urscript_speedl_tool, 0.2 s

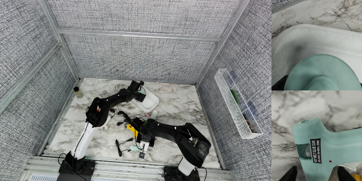R 80 855 275, 1 100 -1, -96 1 29, 59. L 50 816 650, 41 72 56, 81 0 -59, 88. Camera 879, 2 76 65, 100 -2 0

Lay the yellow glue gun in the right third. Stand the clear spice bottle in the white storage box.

speedl(in_tool([-0.001, 0.002, -0.095, -0.01, 0.00, 0.27]), a=5) # right
rq_move(83) # right
speedl(in_tool([0.018, -0.001, -0.124, 0.08, -0.05, -0.11]), a=5) # left
rq_move(1) # left
